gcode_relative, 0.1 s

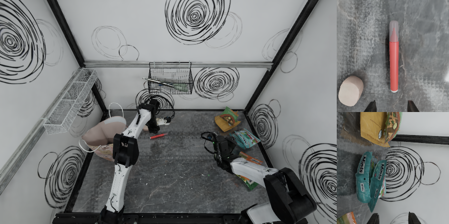R 379 -304 152, 73 -61 -32, 25 -20 95, 31. L 489 150 95, 14 -10 -99, -95 -30 -10, 34. Camera -75 64 892, 67 0 -74, 0 -100 1

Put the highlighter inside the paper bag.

T1 G91 G1 X0.0 Y0.0 Z0.0 A0.0 B0.0 C0.0 S30.7
T2 G91 G1 X-0.6 Y-0.6 Z-0.2 A-0.2 B0.2 C-0.1 S34.3
